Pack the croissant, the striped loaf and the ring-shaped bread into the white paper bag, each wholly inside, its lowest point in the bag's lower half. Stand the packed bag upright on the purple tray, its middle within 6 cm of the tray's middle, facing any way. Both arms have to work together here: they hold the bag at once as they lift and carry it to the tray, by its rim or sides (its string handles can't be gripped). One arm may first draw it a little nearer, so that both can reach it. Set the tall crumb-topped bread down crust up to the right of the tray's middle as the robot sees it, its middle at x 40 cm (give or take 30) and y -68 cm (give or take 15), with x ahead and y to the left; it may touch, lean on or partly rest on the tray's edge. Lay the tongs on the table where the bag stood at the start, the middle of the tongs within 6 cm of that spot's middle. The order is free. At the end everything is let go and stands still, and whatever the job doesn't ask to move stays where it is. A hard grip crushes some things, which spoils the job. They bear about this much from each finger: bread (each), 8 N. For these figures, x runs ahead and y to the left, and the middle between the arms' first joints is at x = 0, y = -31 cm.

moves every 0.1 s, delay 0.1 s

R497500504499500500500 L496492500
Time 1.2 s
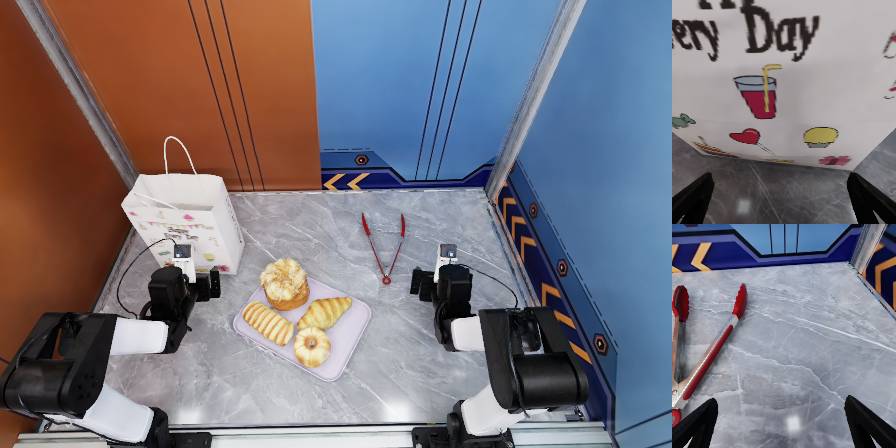C548 R562695384509546589600499491095 L407692384488541591599510509094

R495501508497499501500 L491484501500501499500
R492501514496499501500 L485469500502502499500
R488499520495499502500 L481456500503502499500
R486499520495499502500 L484456501503503499500
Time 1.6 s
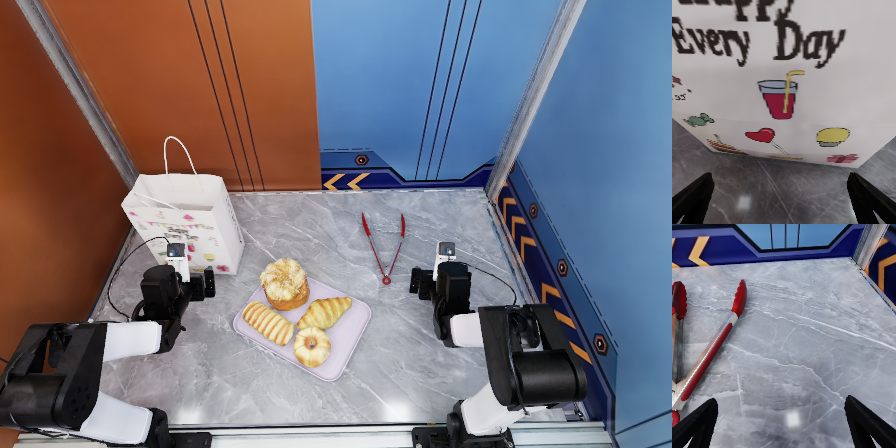C548 R561696386508548587600499491095 L403689383487541590599509510094

R486500518494500502500 L488460496502505499500
R487502517493500502500 L489466490500506499500
R487503517492501502500 L488465486499506499500
R491503512494501502500 L493471490500505500500
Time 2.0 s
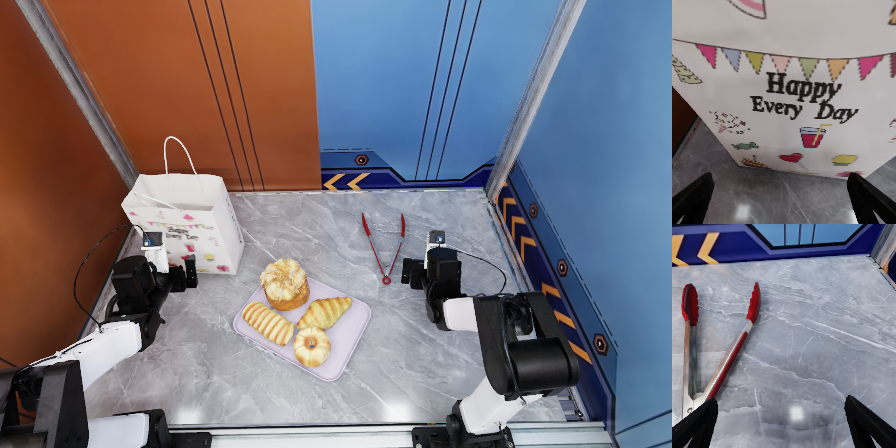C548 R556696392505553585600500494095 L397676381489538592599507509094

R490503511494501501500 L496469488500505500500
R489504511493501501500 L497471483499506500500
R485502516492501501500 L492464478500505500500
R489500513494501501500 L495467484502504500500
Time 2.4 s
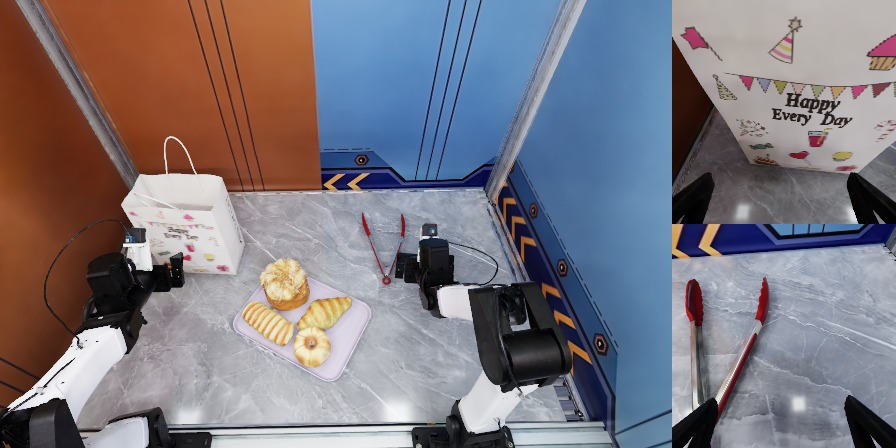C548 R552696396504558581600501495095 L394667376491538592600506507094

R488500512493501501500 L499468484502505500500
R486503511492501500500 L501471482500506500500
R484502513491501500500 L498467479500505500500
R479501514490500500500 L497456488501505500460
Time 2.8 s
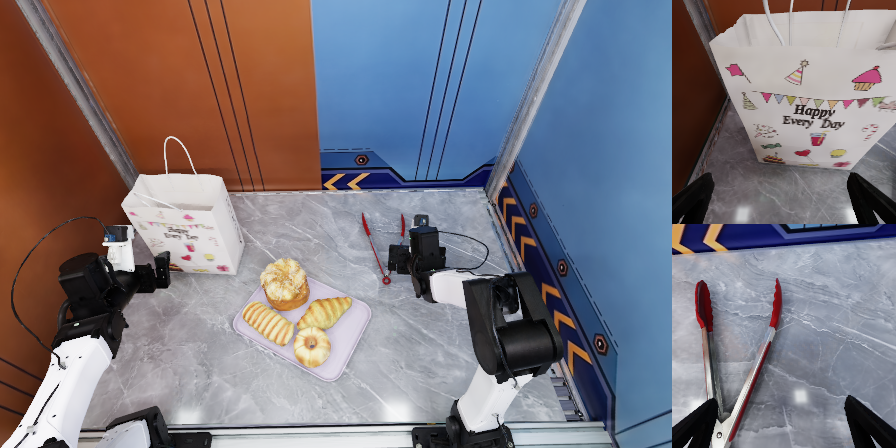C548 R547696400502563578600502496095 L391658371493536593600506505094

R478501513489501500500 L498453496499505500460
R483502509491501500500 L499466501498505499478
R481503506489501499500 L497474511496504499500
R480504504488502498500 L495480519494504498500
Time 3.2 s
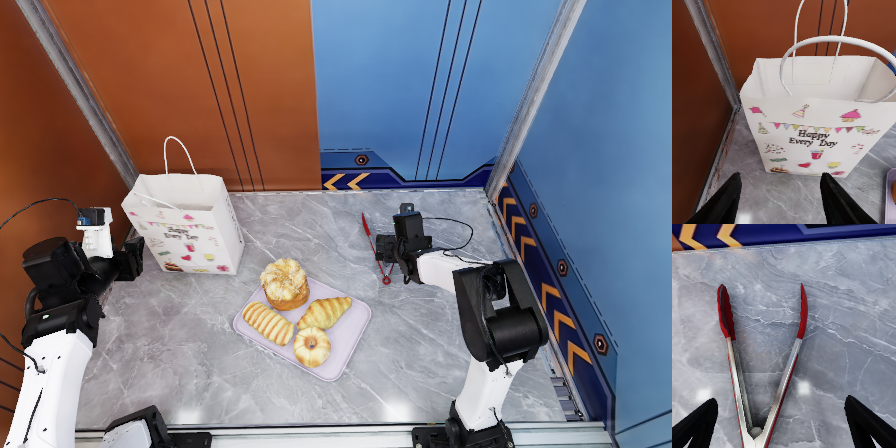C548 R540694405500569573600502498095 L389643370495534594600506503055

R478502507488501498500 L493477525494503499500
R485502503491501498500 L490475529495503499500
R496505498493502498500 L490474530496503500500
R503507496495503498500 L489475534496503499500
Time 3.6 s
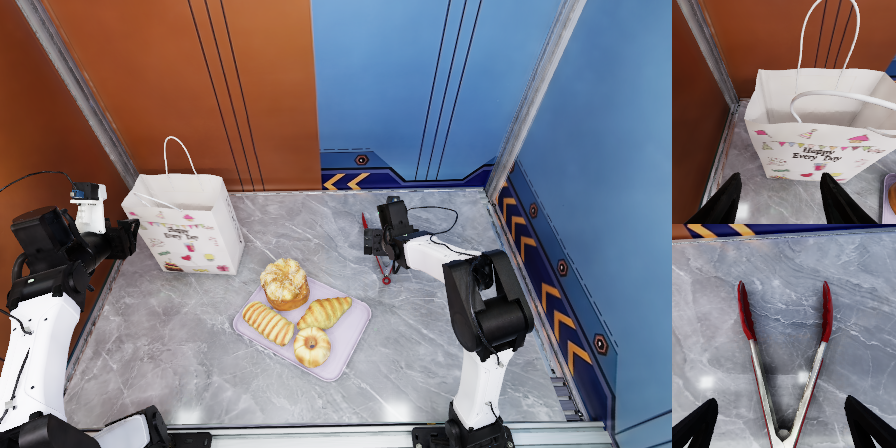C548 R533694407499574567600501500095 L386638379498541591600504501055

R503505498497503499500 L492483526497502499500
R502502501 L492487527496502499500
R502501502 L491489530496503499500
R501500503 L488486538496503499500
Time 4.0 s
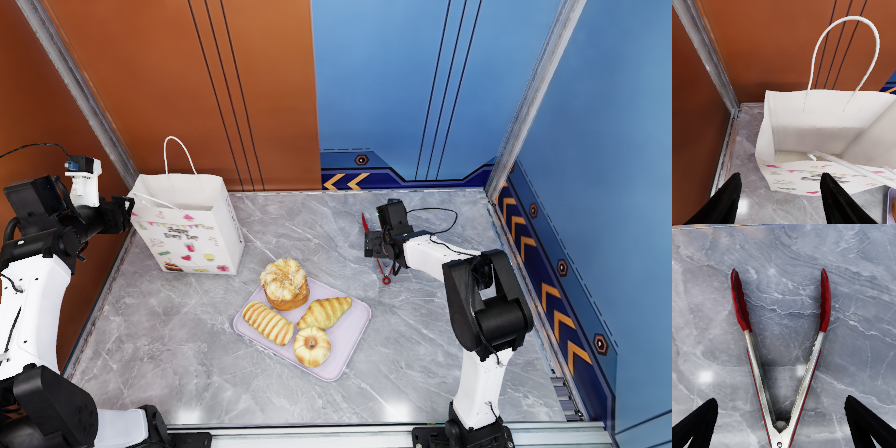C548 R533695406501577564600500498095 L382633389499545589600502500055

R501499503 L492491529497503500500
R500498502 L494496524496503499500
L496498521496503499500
L494495524497503499500
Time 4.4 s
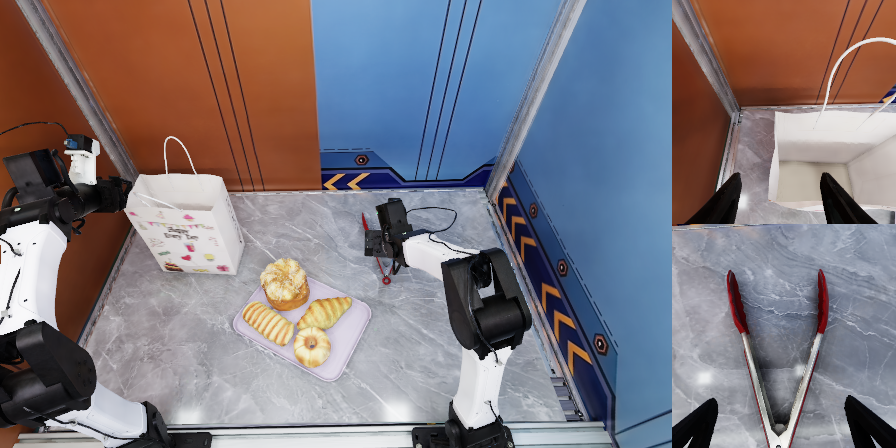C548 R534695406502577564600500497095 L378631399500548588600501499055

L495499522497503500500
L496501518497502500500
L498500514498502500500
L498498512
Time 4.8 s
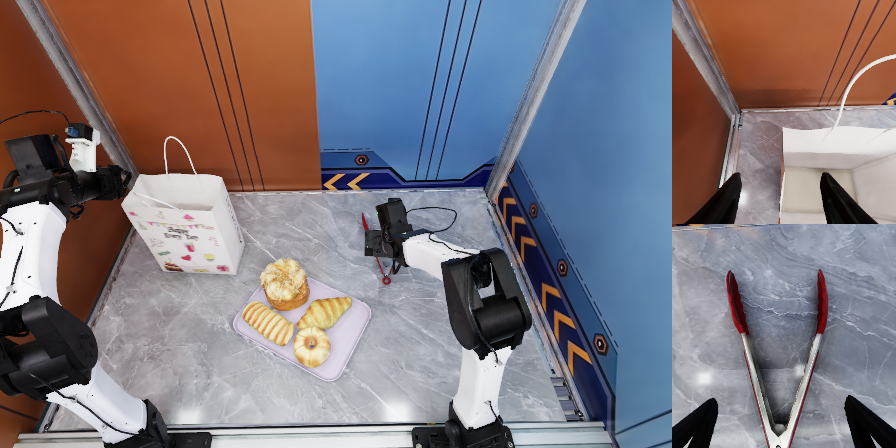C548 R534695406502577564600500497095 L375631406501551586600500499055

L499497508
L499497508500502500500
L499498509
L499498511
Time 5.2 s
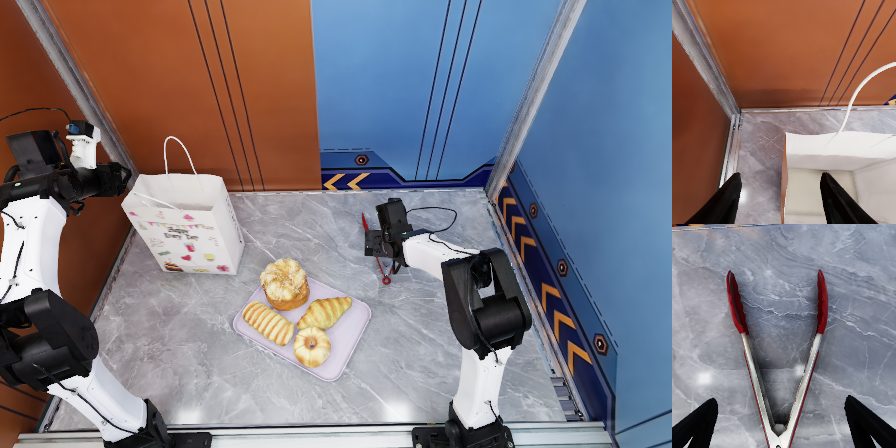C548 R534695406502577564600500497095 L374631408502552585600499499055

L499500511499502500500
L500499508
L501498506
L502498503
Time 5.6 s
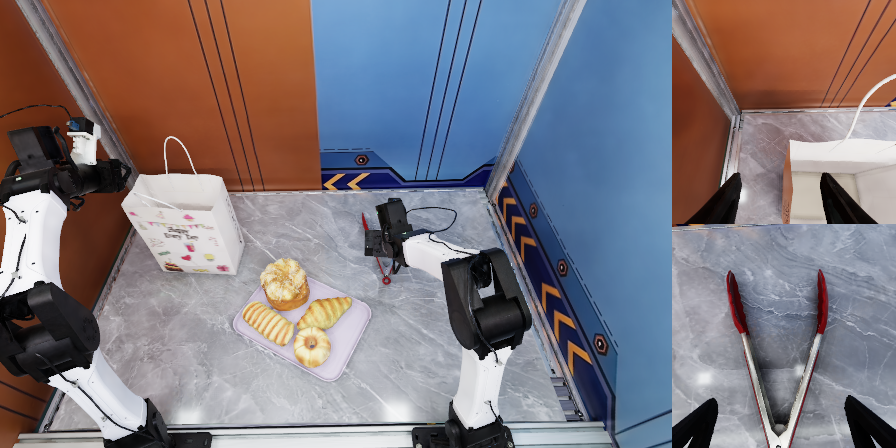C548 R534695406502577564600500497095 L373632410502553585600499499055

L502497502
L502497503
L502497503
L502497503
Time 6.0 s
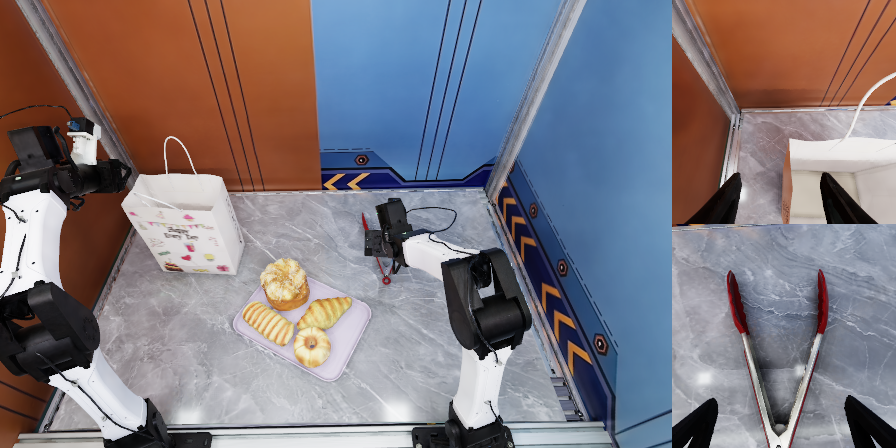C548 R534695406502577564600500497095 L373632410502554584600499498055

L502499502
L501500502
hold
hold
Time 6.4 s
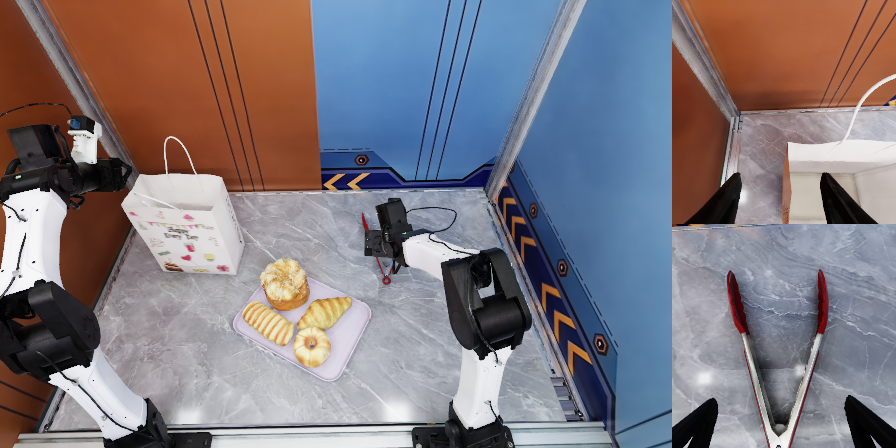C548 R534695406502577564600500497095 L373631411503553585600499497055

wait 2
R500505501 L501504500499500500500
R500510502 L503509501497501500500
R500524504 L505523503490501501500
R501538505 L507537505484501501500
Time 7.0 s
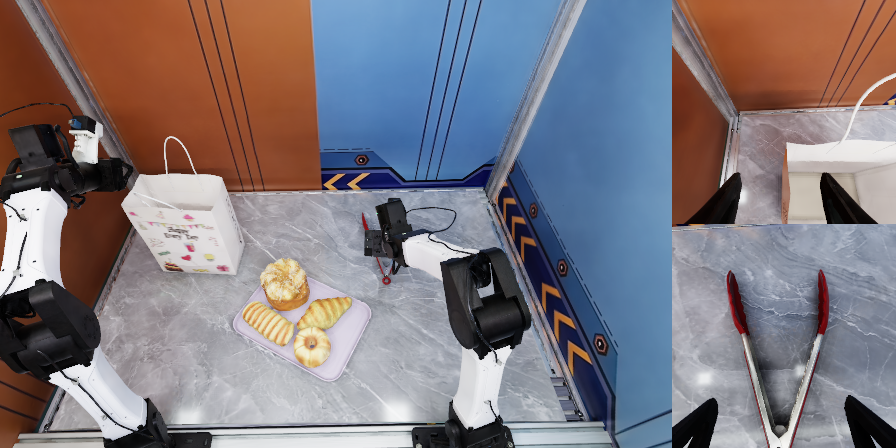C548 R533696407502576564600500497095 L374632411504554584600499496055

R501539504 L505539504483500501500
R503538505 L501542500480499502500
R504531511 L497541497477498503500
R503521517 L496533496479497503500
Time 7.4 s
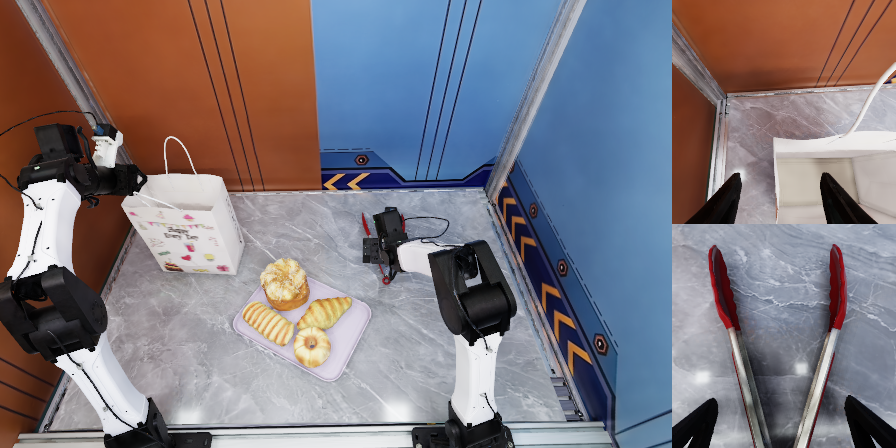C548 R533707409502577563600500497095 L377643414506566575600498493055

R502515519 L497532493480498503500
R503504521 L498528488484498502500
R504498520503499500500 L497521488487498502500
R504498513 L497513490491498502491
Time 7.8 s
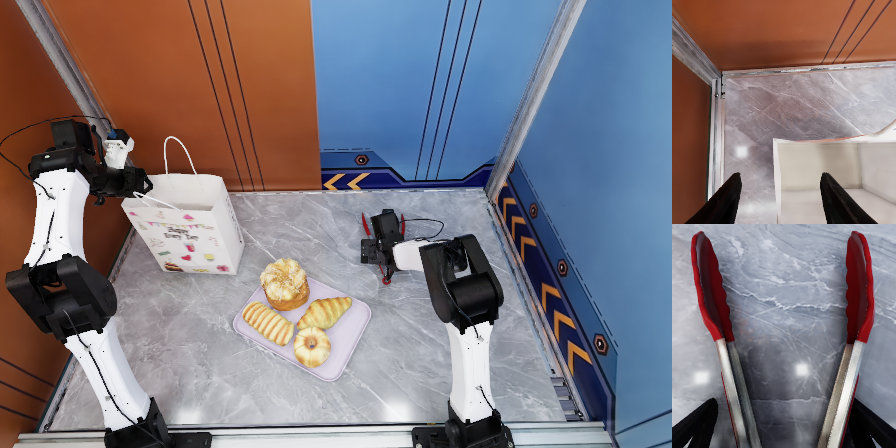C548 R532712413502577563600500497095 L377650415505577564600498494055

R504501507 L497508494494498502491
R504504502500499500474 L497507495496498502461
R504504501499500500474 L497507496497498501465
R504504501499500500460 L497506496497498501469
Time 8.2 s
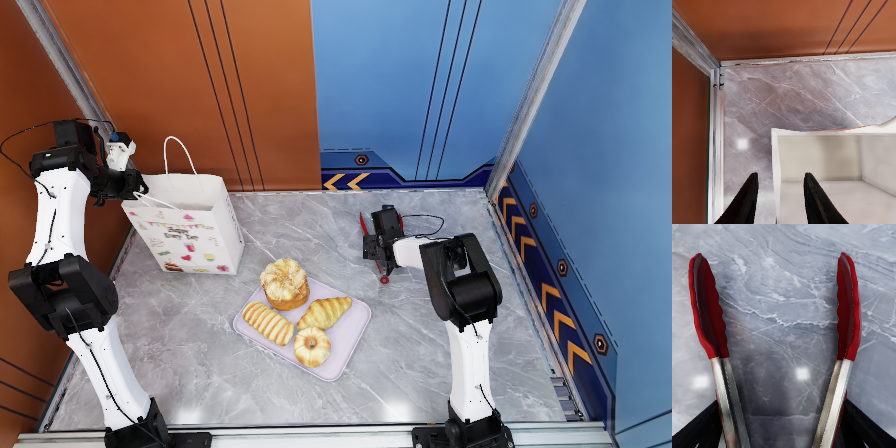C548 R532711416502576565600500498077 L377651414505579561600499494022

R504505501499500500464 L497506496497499501487
R504505500499500500460 L497506496
R503504499499500500461 L498506497
R501505498499499500474 L499506497498499500500
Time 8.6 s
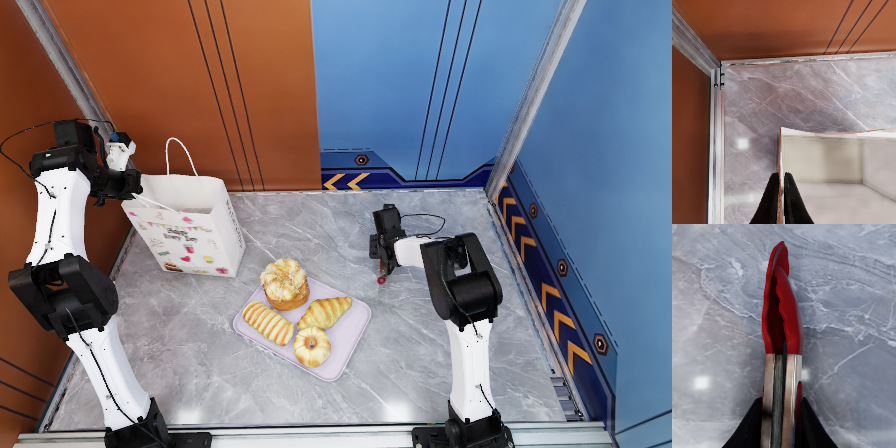C548 R533711416502576565600500497021 L377651414504579561600499494003

R500504498499500500487 L499505497498498500498
R500502497499500500487 L503505495497494500498
R500500497499500500487 L506505494497490500498
R499491497 L512505492497483500498
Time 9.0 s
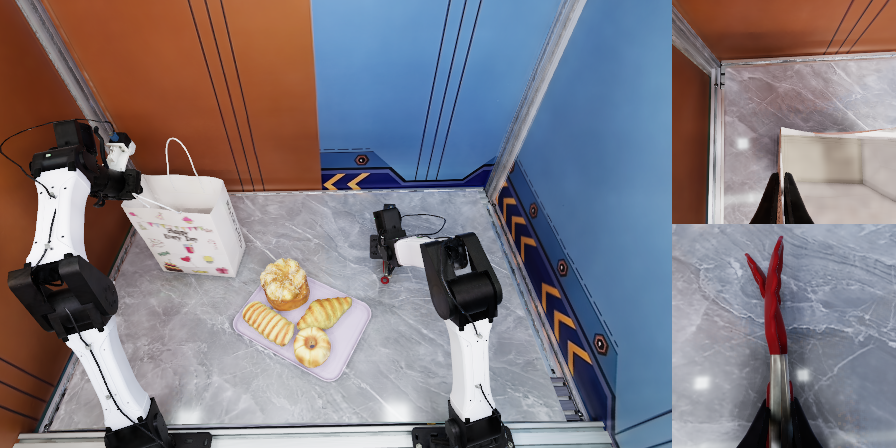C548 R533711417502576565600500497014 L377651413503580560600499496003

R498482498 L518504492498479500498
R494471496499499500490 L521505491498475500498
R489461494500498500490 L521505491498472500498
R481456492503497500490 L518505491499470500498
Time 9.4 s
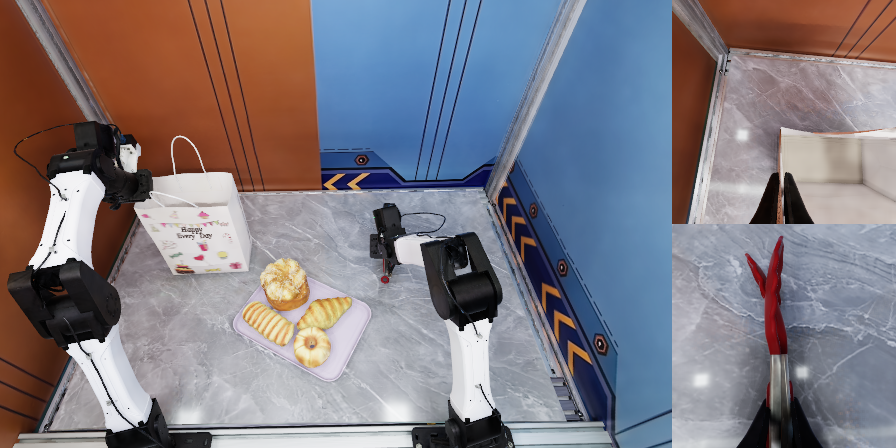C548 R533710416502578563600499498014 L383651411493580559599499514003

R473452492506495500490 L516505490499468500498
R465452493508494501490 L514506488499468500498
R464454494509495501490 L512506487499467500498
R465456491510495501490 L508506486498471500498
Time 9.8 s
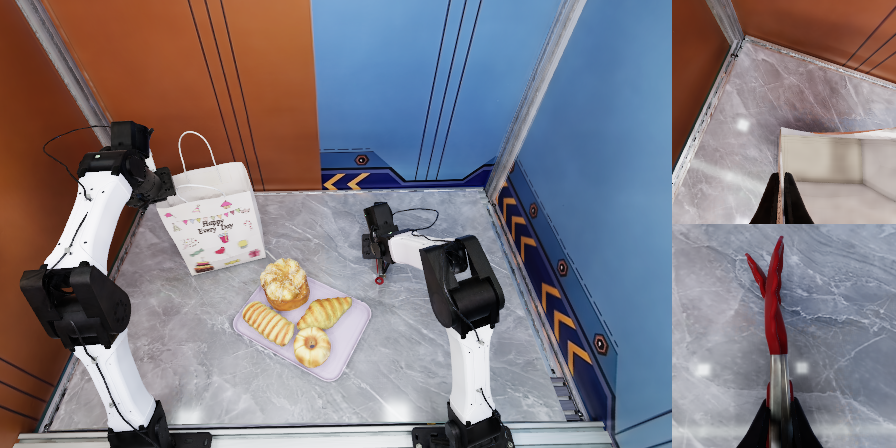C548 R525705412498579561600499504014 L392651410478580556593499538003

R464457489510496501490 L504506487498475501498
R463456487511496501490 L502506488498478501498
R473461489509498501490 L499506491498483501498
R475464486509498501490 L496506494498488501538
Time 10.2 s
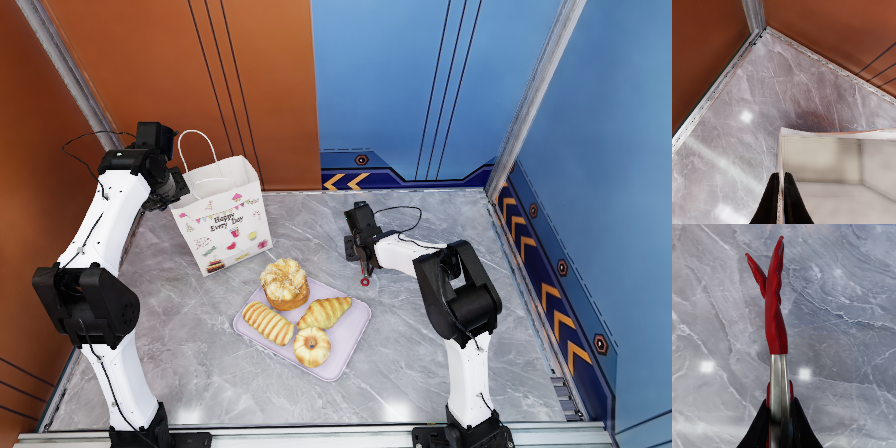C548 R513699407493576565599498513014 L396651407467580550583499556003

R475466483508498502490 L495506496498492501538
R471464479509497502490 L496504499499495500526
R476465484509498502490 L497497501502496500500
R474463483509498503490 L497489503506497502500
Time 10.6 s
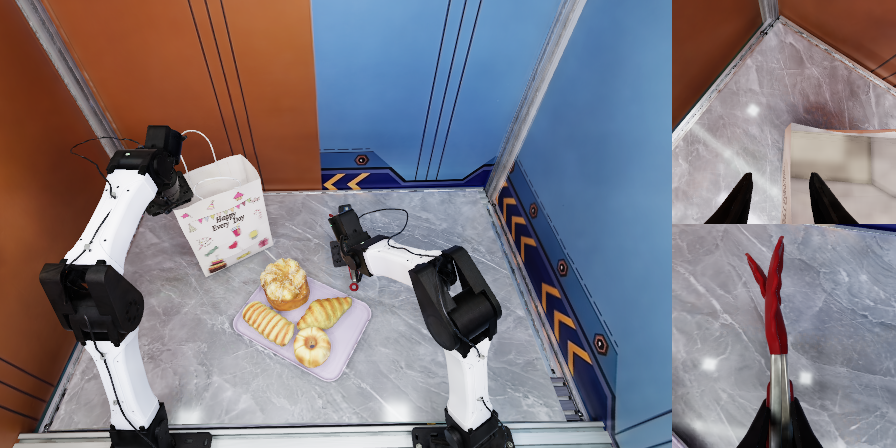C548 R503696402489574566598497520014 L396654405464582544579502561039

R475463482509498503490 L499483503508498504500
R475463479509498503490 L499480504510499505500
R475463477509497504490 L499469503515500508500
R476464477509497504490 L499456502520501511500
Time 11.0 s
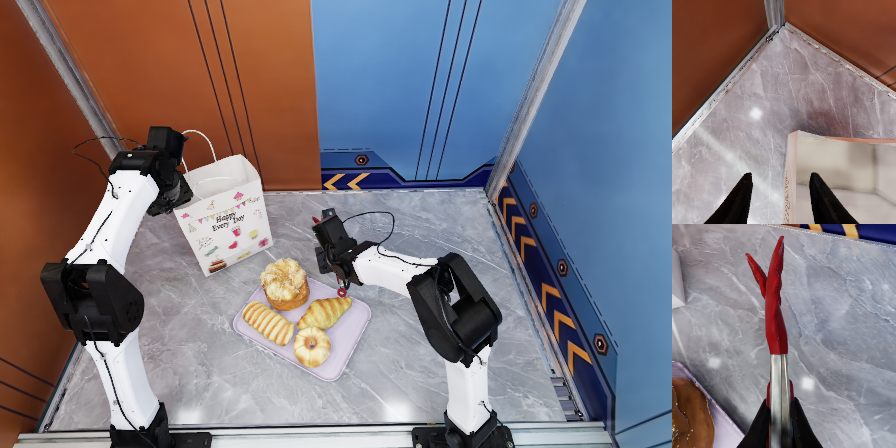C548 R493691394483572568596496528014 L395654406459579545578505563040

R478465478508498504490 L499442500526501514500
R479465478509498505490 L498433501529501516500
R478464474509498505490 L497442502525500513500
R477463471509497506490 L496455504519500509500
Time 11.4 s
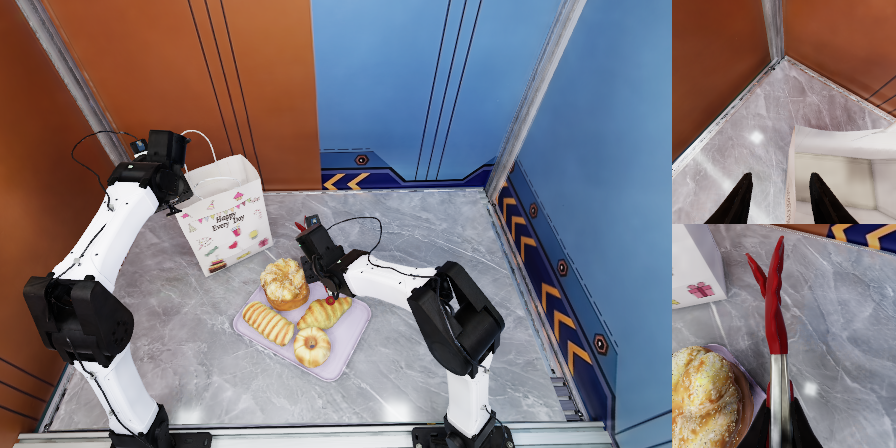C548 R485688387479570568594496534014 L395645404451566557578504562040

R475460470509497506490 L496469505513499506500
R482464478508498506490 L498479503509500504500
R485465477508498506490 L499482501507500503500
R486466474508498506490 L500484500506501502500
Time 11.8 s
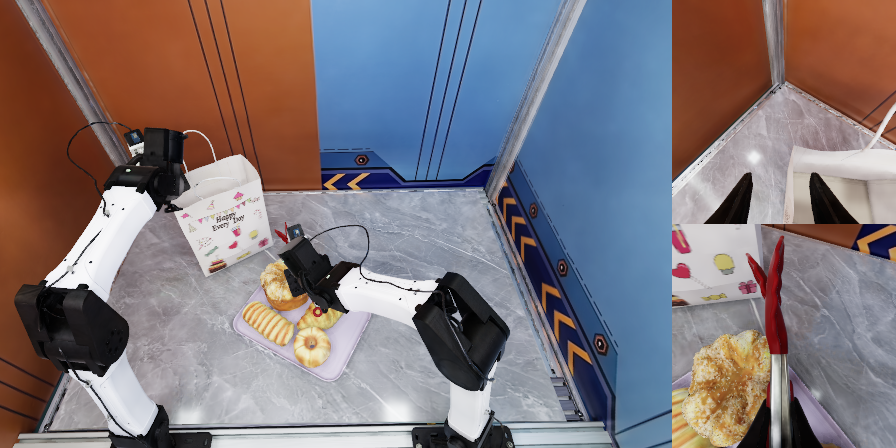C548 R476683378471567569591496541014 L394639406446557562577503564040

R483465468508497507490 L501484499506501501500
R485466474508498507490 L501485499505502500500
R483465475507498507490 L501486498505502500500
R482466476507498507490 L501486498505501500500
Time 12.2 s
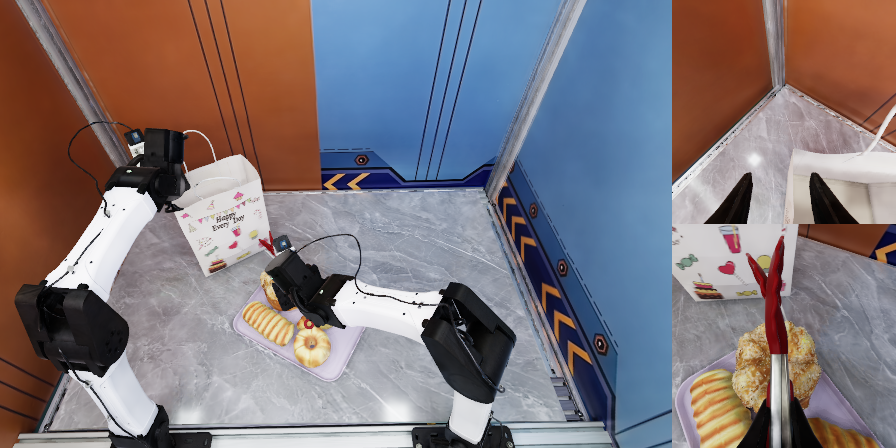C548 R470679368465564568588496548014 L394638406445555563577503564040

R480466474507497507490 L501489499504501500500
R471467483505495506490 L502494500
R463467493504494505490
R457469504502494505490 L501503501
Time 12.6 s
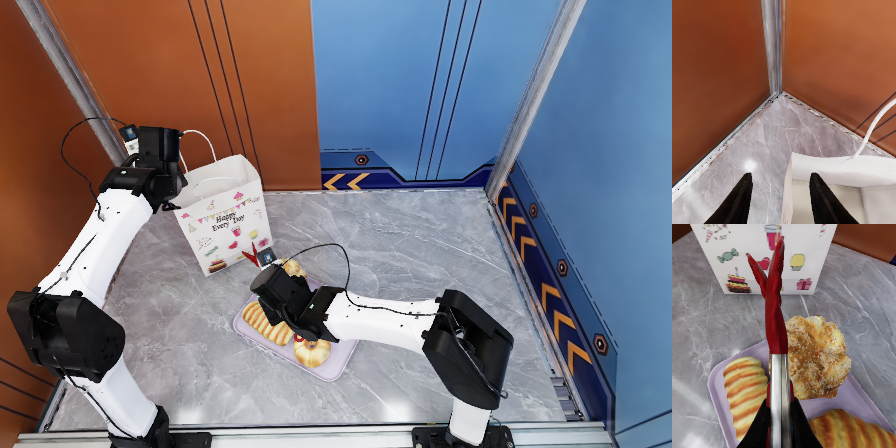C548 R462677360460563566584496554014 L394634405446552566577500563040

R453482506501492502490 L500503500
R456497504498491498490 L500503500
R457502501497489497490 L500503500
R467497498498491498490 L500503500
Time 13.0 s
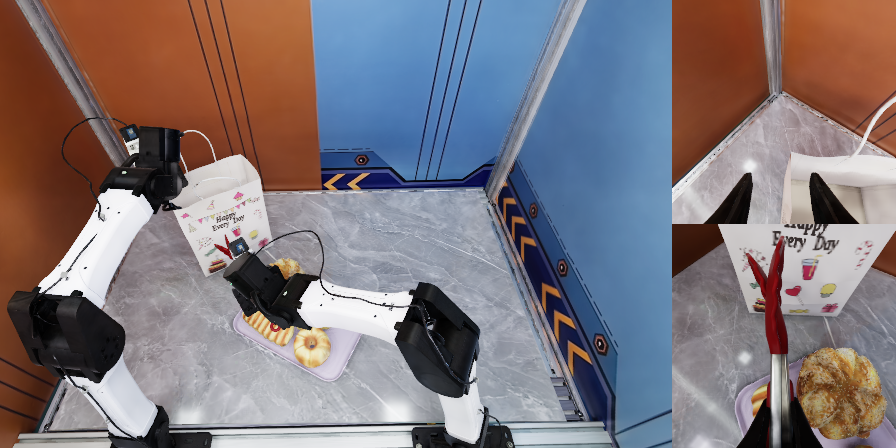C548 R448675363456564563580497560014 L394634405446552566578500563040

R466496496499491499490 L500502500
R463496496499490500490 L500502500
R455498498499488500490 L500502500
R465499496499490500490
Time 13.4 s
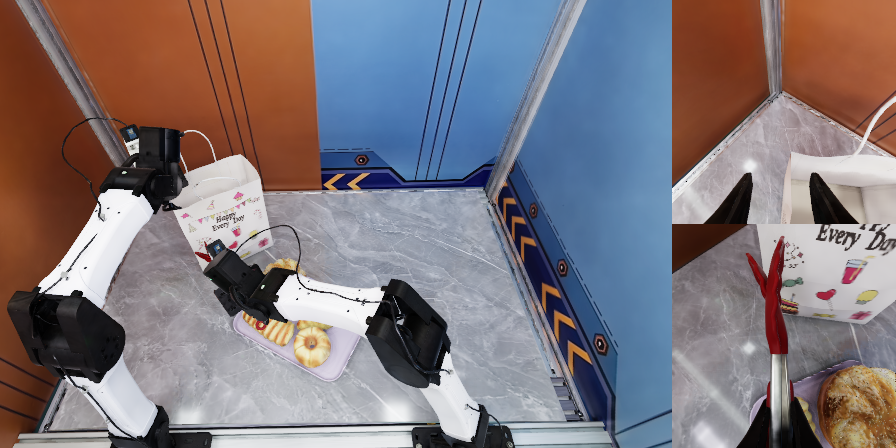C548 R437678364452568556574496567014 L394634405446552566578500563040

R467504494498490499490
R466506492498489499490
R458506493498488499490
R467504492498490500490
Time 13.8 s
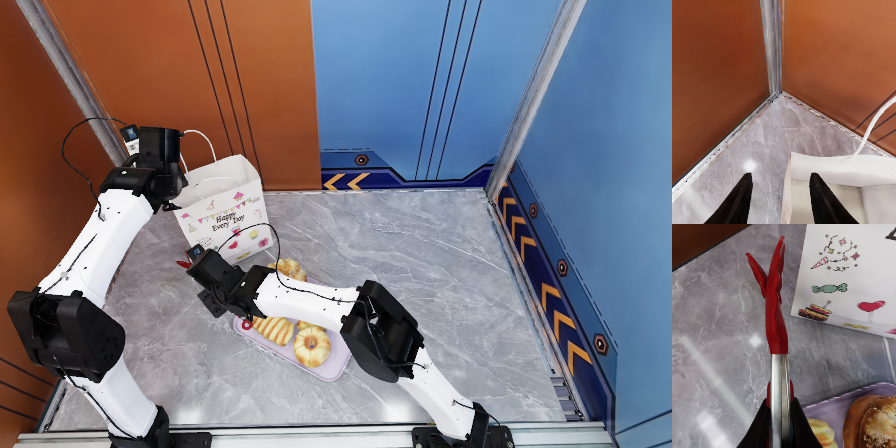C548 R426684364449571549567496574014 L394634405446552566578500563040

R471509489498489499490
R472512487497488499490
R465514488497487499490
R471510489498489500490
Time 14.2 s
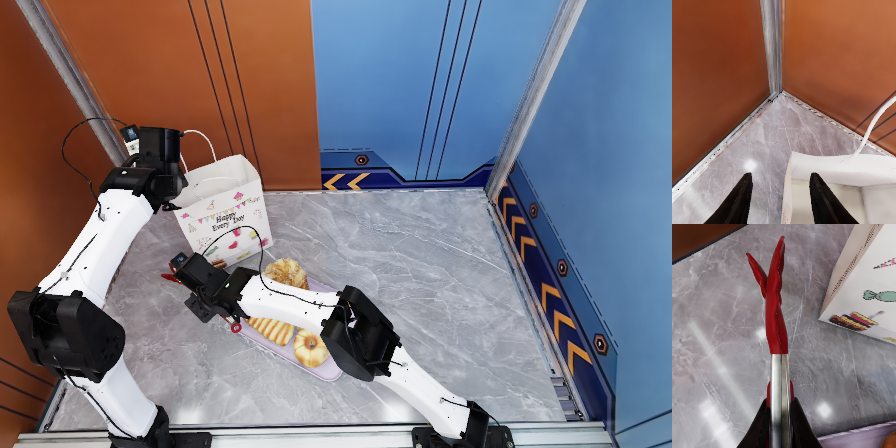C548 R417691362447574541559497581014 L394634405446552566578500563040

R478514486498489499490
R484515484498490499490
R481511487499491501490
R481508489499492502490
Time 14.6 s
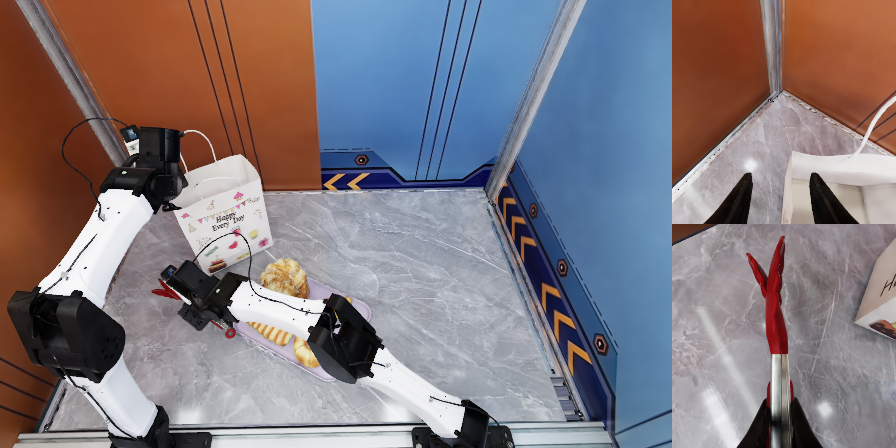C548 R411700359446577533551498586014 L394634405446552566578500563040

R483505490499493502490
R487498492500495502490
R490495494501497503490
R491493495501498503490
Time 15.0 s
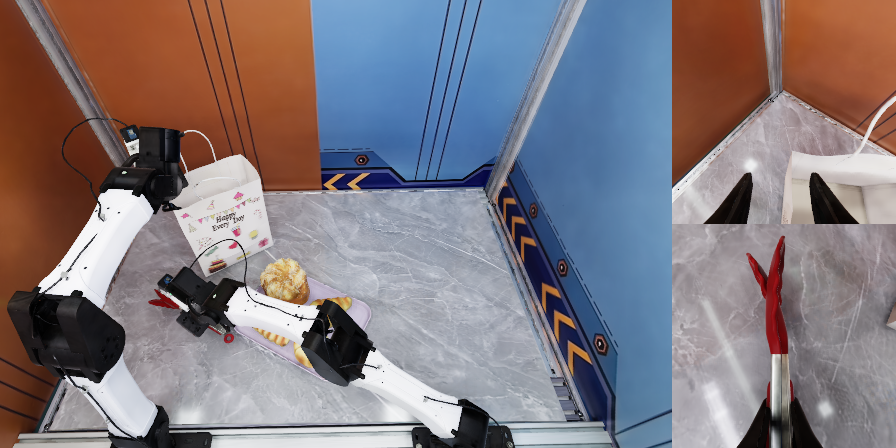C548 R408706358445579529546499589014 L394634405446552566578500563040

R491495495501498503490
R490497496501498503490
R490498496501498504490
R489497496501498504490
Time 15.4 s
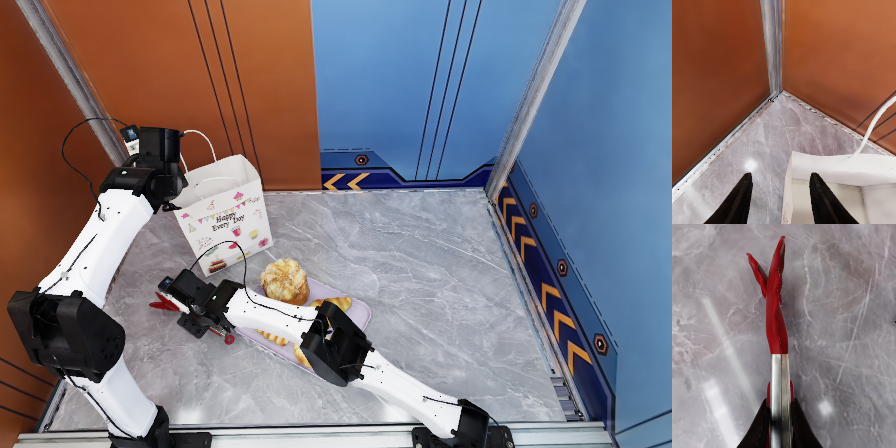C548 R408708358446579528545499589014 L394634405446552566578500563040

R489494496502498505490
R490493497502499504490
R491493497502499504490
R492493496501499504490
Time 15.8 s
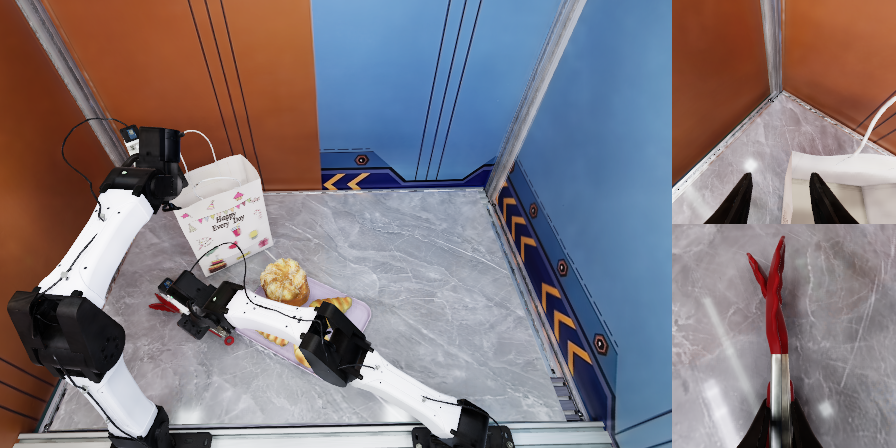C548 R408709357445579528545499589014 L394634405446552566578500563040

R492492497501499504490
R492492497501499504490
R492492497501499503490
R493493497501499503490
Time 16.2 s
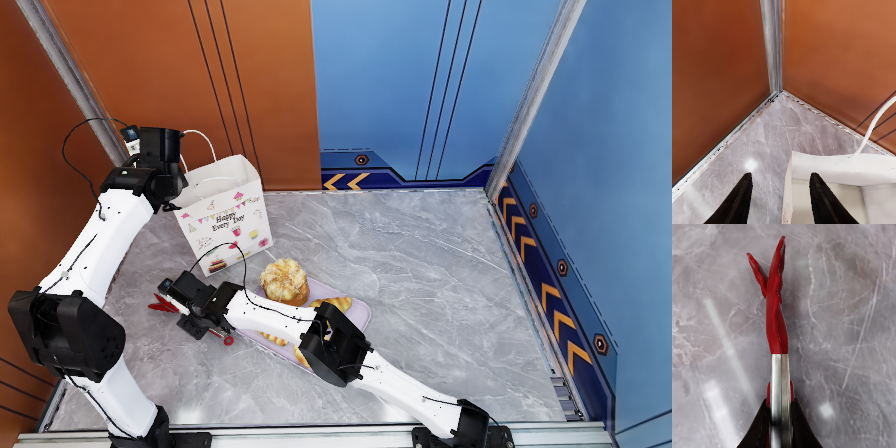C548 R407709357445578528544500590014 L394635405446552566578501563040

R495493497
R496493499
R498495501
R500496501
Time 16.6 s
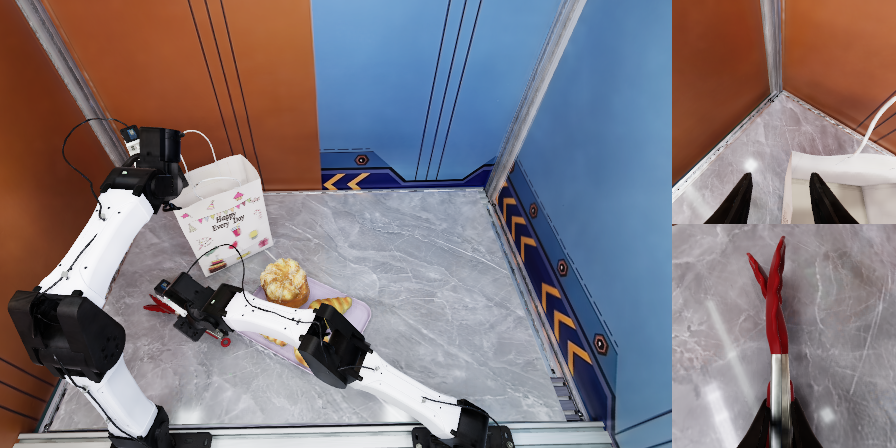C548 R406708356443577528543500590014 L394635405446552566578501563040

R501497501
R501497501
R501497501
R501497501
R501497501
R501497501
R500497500
R500497500
R500497500
R500497501
R500499500
R500502500
R500506500
R500509500
R499507501
